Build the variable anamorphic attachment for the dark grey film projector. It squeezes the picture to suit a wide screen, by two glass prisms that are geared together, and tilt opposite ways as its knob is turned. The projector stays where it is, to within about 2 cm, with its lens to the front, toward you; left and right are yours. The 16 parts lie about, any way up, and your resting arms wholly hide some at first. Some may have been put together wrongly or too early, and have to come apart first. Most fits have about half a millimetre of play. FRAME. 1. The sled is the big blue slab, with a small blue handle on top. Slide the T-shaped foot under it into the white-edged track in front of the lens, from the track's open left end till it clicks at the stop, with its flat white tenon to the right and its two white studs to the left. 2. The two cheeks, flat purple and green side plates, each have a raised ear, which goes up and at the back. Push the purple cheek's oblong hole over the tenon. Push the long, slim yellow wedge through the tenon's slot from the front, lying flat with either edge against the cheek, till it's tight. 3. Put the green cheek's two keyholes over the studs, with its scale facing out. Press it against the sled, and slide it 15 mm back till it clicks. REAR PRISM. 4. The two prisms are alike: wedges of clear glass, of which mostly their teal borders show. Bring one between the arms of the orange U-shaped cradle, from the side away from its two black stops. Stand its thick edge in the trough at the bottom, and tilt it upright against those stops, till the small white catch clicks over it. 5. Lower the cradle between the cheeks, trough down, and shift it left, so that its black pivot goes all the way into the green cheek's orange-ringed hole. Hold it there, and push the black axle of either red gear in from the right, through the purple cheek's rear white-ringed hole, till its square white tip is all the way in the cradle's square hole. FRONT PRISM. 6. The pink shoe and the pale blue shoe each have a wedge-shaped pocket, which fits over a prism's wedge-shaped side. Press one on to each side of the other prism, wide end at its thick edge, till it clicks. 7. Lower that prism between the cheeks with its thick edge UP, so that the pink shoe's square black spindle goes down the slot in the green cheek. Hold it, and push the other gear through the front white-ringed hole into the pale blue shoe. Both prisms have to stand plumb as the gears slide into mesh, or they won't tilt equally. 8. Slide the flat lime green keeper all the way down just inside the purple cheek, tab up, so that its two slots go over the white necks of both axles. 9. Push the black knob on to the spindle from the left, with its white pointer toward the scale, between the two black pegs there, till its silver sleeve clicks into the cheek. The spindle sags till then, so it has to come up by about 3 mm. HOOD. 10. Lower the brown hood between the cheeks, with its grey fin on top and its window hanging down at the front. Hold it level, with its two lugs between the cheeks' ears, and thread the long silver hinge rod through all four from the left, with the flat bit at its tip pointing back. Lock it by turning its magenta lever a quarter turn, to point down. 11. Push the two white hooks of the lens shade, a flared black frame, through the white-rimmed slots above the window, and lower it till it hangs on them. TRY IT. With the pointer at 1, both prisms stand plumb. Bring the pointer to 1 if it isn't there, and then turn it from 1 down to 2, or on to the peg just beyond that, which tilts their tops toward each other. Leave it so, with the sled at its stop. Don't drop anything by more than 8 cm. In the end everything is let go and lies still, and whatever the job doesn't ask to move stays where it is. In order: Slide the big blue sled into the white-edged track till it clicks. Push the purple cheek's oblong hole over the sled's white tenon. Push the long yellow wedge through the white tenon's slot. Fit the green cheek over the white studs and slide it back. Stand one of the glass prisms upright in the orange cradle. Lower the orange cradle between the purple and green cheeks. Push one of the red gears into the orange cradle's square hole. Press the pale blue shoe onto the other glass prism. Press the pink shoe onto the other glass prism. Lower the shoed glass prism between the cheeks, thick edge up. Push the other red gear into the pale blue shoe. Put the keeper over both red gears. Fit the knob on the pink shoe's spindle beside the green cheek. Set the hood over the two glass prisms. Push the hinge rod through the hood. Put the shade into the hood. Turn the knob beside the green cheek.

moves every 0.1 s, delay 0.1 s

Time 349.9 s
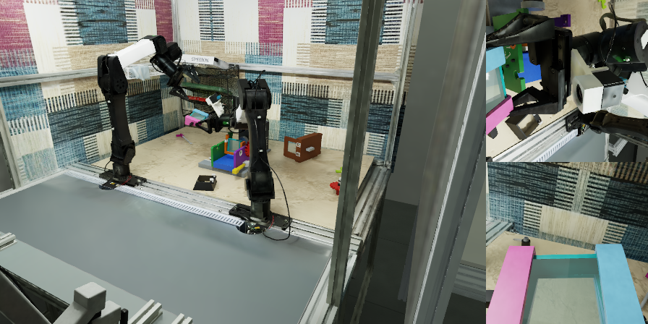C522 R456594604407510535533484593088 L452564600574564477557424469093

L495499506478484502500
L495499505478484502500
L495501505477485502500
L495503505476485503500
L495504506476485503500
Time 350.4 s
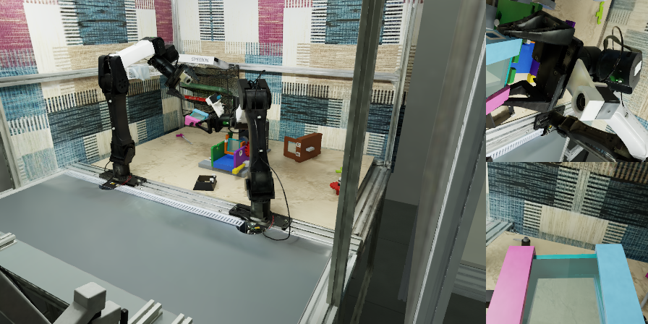C522 R456594604407510535533484593088 L450564604577559477561421501093

L495506505476485503500
L494507505476485503500
L494508505476485502500
L494508505476485502500
L495510506476486502500
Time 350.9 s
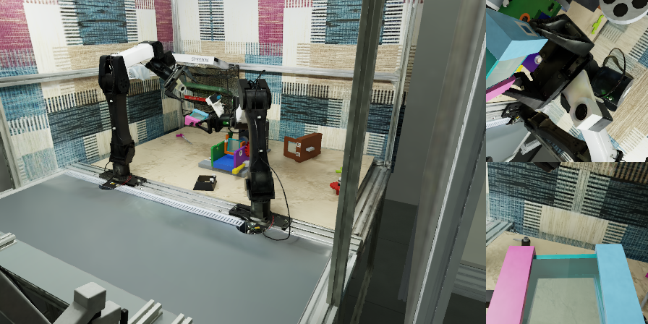C522 R456595604407510535533484593088 L447567607580555476560428535093

L496511506477486501500
L496513506478487501500
L495517505477487501500
L494518504478487501500
L494521502478487501500
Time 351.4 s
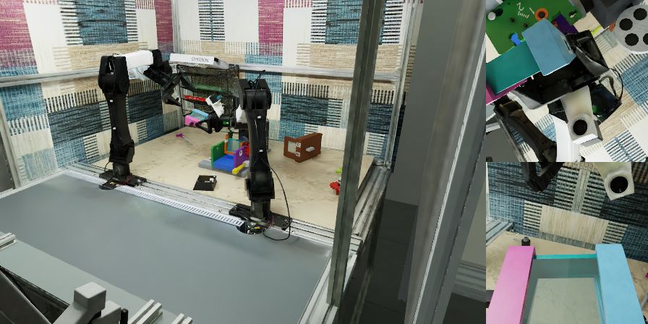C522 R456595604407510535533484593088 L444574610583550475553445565093

L493522501478487501500
L494519499480488501500
L494514497483490500500
L496509496487492500500
L497502496492494499500
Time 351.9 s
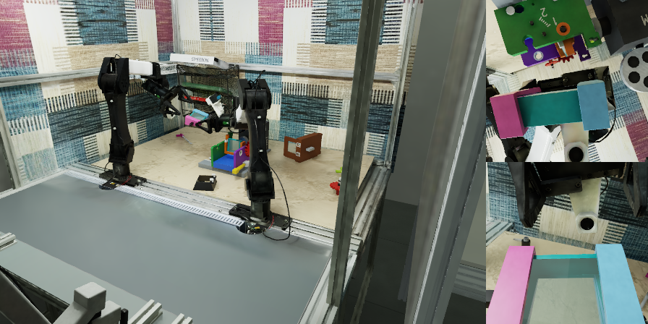C522 R456595604407510535533484593088 L441585611585546474543468584093

L498500496493495499500
L497500496494496499500
L497502495493496499500
L497503494493496500500
L497503494492496500500
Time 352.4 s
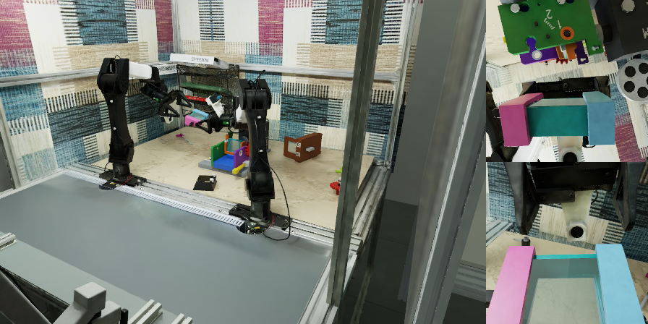C522 R456595604407510535533484593088 L440588611587544475538476589093

L497502494493496500500
L497500495495496500500
L498498495497498499500
L499495496
L500495496
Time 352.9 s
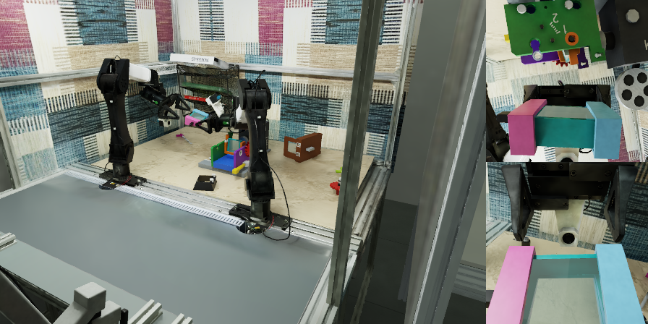C522 R456595604407510535533484593088 L439591610587542476534482592093

L500495495
L500495495
L499496495
L500497496
L500499497
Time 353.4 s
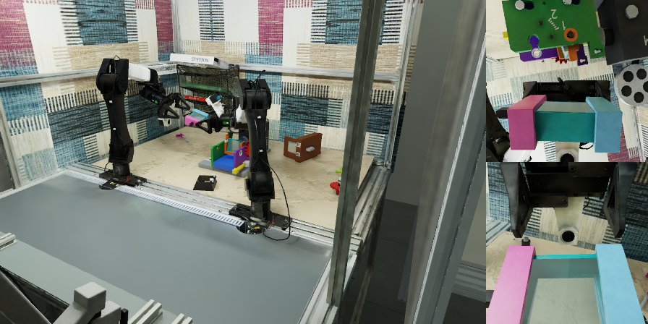C522 R456595604407510535533484593088 L439589610588542476534481592093

L500500498
hold
hold
hold
hold
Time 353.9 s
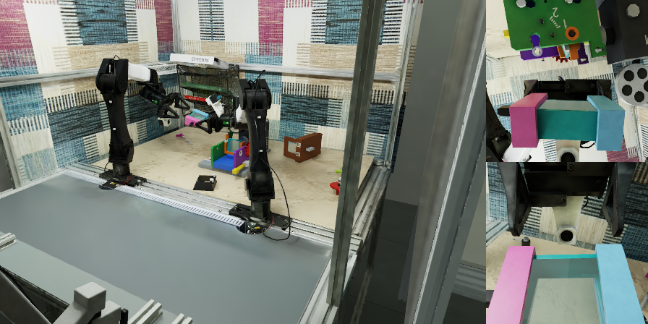C522 R456595604407510535533484593088 L439589609588541476534482592093

hold
L504502498
L507503497
L509504498
L511503499503501500500
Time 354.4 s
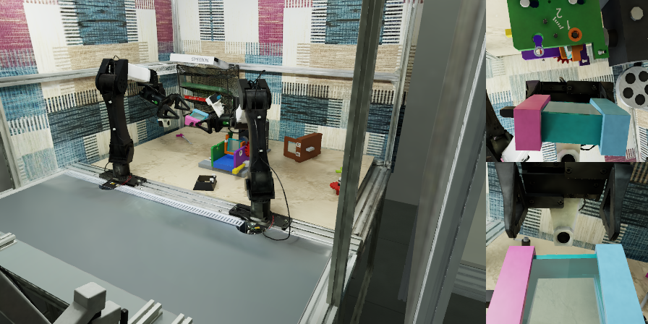C522 R456595604407510535533484593088 L440590608588541475533485593093

L511503501504501499500
L510503502505500499500
L510503502505500499500
L508501503505500499500
L506500504504500500500
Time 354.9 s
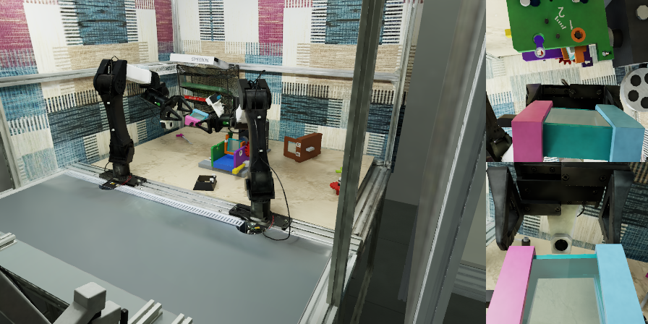C522 R456595604407510535533484593088 L443591607588541475534484593093

L504500505504500500500
L503501504503500500500
L502501504504501500500
L502501503504501500500
L502501503503501500500
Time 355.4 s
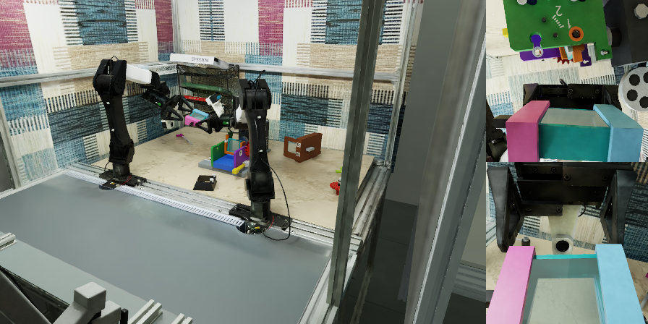C522 R456595604407510535533484593088 L443591607588541476533484593093

L501501503
L500501502
L500501502
L500501502
hold
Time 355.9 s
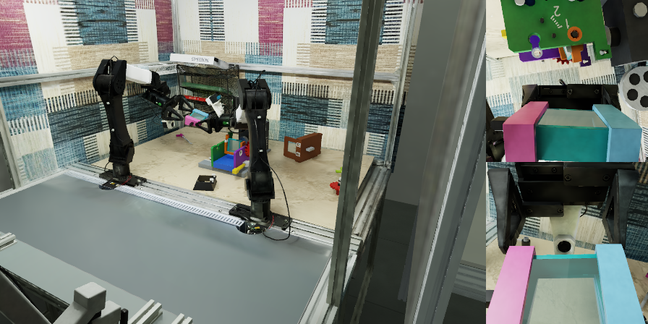C522 R456595604407510535533484593088 L444591607588541476534482592093

hold
L500500503501499500500
L499500504
L499500504
L499500502
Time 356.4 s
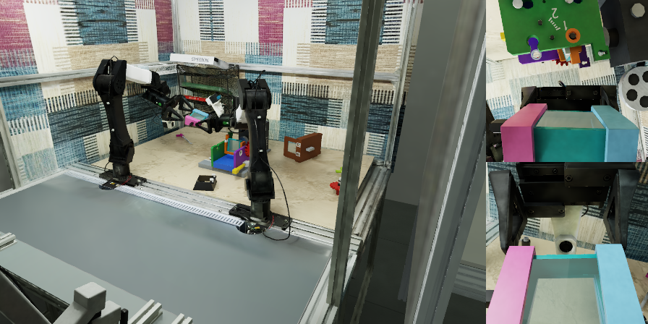C522 R456595604407510535533484593088 L444591608588542476534481592093

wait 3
L502501500
L505502498
L507503498500500500500
L507504496
L506505495
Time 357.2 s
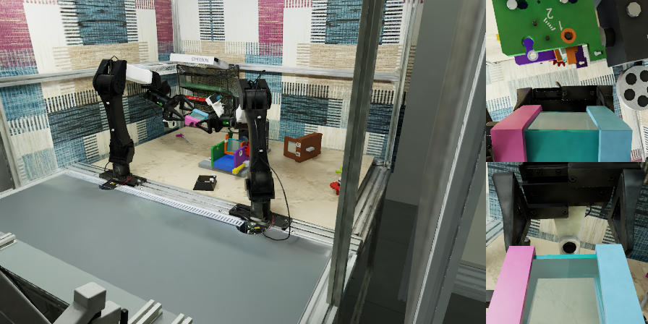C522 R456595604407510535533484593088 L445591609588542477534479592093

L505505495
L506504494
R498498500 L507504493
R497497499 L508505492
R497496499 L509505491
